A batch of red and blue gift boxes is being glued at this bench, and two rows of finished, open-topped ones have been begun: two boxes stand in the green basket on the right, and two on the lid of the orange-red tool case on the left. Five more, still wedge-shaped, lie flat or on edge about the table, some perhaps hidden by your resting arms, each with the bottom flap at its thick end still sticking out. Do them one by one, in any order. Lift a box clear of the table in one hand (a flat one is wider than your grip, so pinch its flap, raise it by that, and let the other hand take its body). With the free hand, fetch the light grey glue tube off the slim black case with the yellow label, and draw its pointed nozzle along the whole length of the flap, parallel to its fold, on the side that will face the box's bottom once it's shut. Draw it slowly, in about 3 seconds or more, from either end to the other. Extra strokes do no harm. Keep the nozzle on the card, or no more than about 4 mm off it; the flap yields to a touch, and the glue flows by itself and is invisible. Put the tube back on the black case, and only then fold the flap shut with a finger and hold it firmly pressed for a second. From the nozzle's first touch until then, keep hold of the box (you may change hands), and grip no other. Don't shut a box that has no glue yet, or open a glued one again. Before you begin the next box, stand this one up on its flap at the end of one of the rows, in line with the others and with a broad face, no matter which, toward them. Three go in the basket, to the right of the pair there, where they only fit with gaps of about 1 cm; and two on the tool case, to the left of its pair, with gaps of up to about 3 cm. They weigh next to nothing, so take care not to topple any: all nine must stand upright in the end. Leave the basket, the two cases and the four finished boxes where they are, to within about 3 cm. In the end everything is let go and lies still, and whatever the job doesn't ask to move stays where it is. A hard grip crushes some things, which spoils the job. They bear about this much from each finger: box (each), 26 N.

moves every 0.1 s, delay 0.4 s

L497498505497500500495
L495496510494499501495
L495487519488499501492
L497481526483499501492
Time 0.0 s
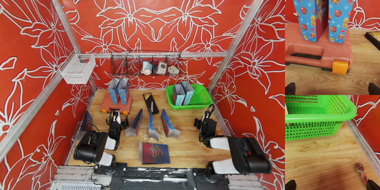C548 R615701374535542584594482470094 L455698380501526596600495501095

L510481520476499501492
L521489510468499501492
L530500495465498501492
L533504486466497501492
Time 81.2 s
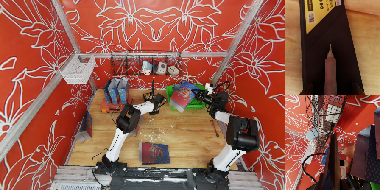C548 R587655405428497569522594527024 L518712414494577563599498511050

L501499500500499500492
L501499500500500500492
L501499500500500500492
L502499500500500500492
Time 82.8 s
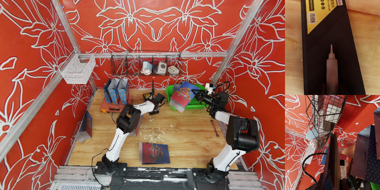C548 R587655405428497569522594527024 L518712415493577563599499512017

L504457488503506496500
L508448480505510494500
L513446469507515491500
L518451464508519489500
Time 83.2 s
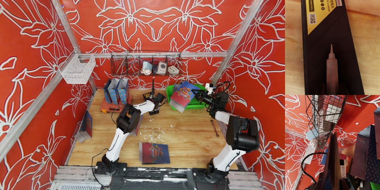C548 R587655405428497569522594527024 L518711414493578562599500512017

L518465470507518490500
L519469471507519490500
L520469471508520489500
L517470472507518490500
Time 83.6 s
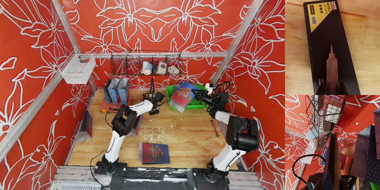C548 R587655405428497569522594527024 L519700406504578563600494502017

L520464471509519488500
L522461470510519487500
L518467472509517489500
L521465469509519488500
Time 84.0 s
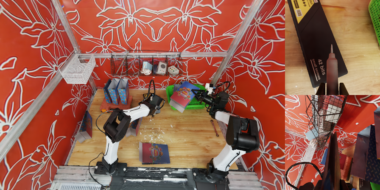C548 R587655405428497569522594527024 L522696395520576562598487485017

L521466471509519488500
L517470474508516489500
L521472481507514490500
L523475488507512491500
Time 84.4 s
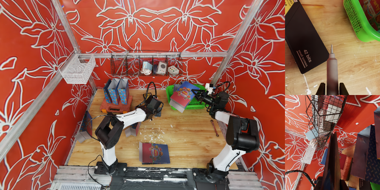C548 R587655405428497569522594527024 L526690387534572561594480471017

L519480492506509493500
L518482498506506495500
L517484503506504496500
L518485506506503496500
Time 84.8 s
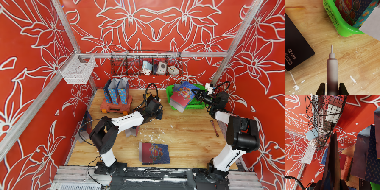C548 R587655405428497569522594527024 L532685380549567556586473457017

L517486507505503496500
L514487506505502497500
L513486506505502497500
L514487505505502497500
